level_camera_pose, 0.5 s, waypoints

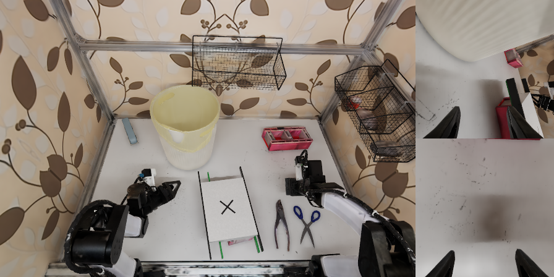R 378 848 426, 8 84 53, 100 -10 0, 69. L -118 834 410, 61 33 72, 57 -81 -11, 54. Camera 921, 1 79 61, 100 -2 0
R594712357508584553600490500069 L471708352561533572557419489054

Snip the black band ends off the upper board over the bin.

R595709340502599515600497504061 L485707339587518546524403492052
